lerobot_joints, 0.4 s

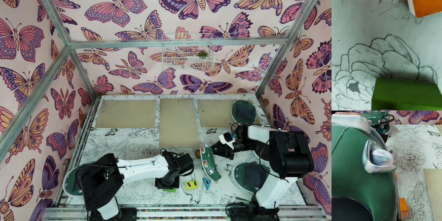R joints 0 105 57 -66 -77 -114, 251 -140 134, -8 98 -20, 100 8 -1, 20. L joints -63 96 58 -57 -1 -60, 122 72 46, -1 6 -100, -6 -100 -6, 11. Camera -116 61 883, 63 1 -77, -1 -100 -2
{"right_j1.pos": 0.1, "right_j2.pos": 105.1, "right_j3.pos": 56.6, "right_j4.pos": -65.6, "right_j5.pos": -77.2, "right_j6.pos": -114.1, "right_grip.pos": 21, "left_j1.pos": -63.2, "left_j2.pos": 95.8, "left_j3.pos": 58.5, "left_j4.pos": -56.5, "left_j5.pos": -1.2, "left_j6.pos": -59.5, "left_grip.pos": 11}

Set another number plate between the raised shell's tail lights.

{"right_j1.pos": 0.1, "right_j2.pos": 105.1, "right_j3.pos": 56.6, "right_j4.pos": -65.6, "right_j5.pos": -77.2, "right_j6.pos": -114.1, "right_grip.pos": 0, "left_j1.pos": -61.1, "left_j2.pos": 98.8, "left_j3.pos": 80.8, "left_j4.pos": -69.6, "left_j5.pos": 2.9, "left_j6.pos": -58.6, "left_grip.pos": 0}
